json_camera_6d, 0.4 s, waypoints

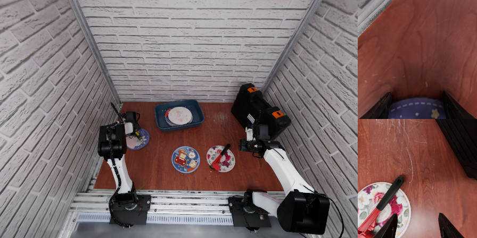R 386 155 841, 5 15 99, 99 8 -6, 55. L -350 77 1052, -35 13 93, 80 -47 37, 70. Camera 886, 1 -63 -78
{"right": {"position": [0.386, 0.155, 0.841], "rotation": [0.089, -0.985, 0.149, 0.995, 0.081, -0.063], "gripper": 0.055}, "left": {"position": [-0.350, 0.077, 1.052], "rotation": [-0.482, -0.874, -0.059, 0.804, -0.468, 0.367], "gripper": 0.070}}

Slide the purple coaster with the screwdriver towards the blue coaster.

{"right": {"position": [0.386, 0.154, 0.841], "rotation": [0.088, -0.985, 0.151, 0.995, 0.080, -0.063], "gripper": 0.055}, "left": {"position": [-0.316, 0.139, 1.018], "rotation": [-0.576, -0.817, -0.002, 0.729, -0.515, 0.451], "gripper": 0.070}}
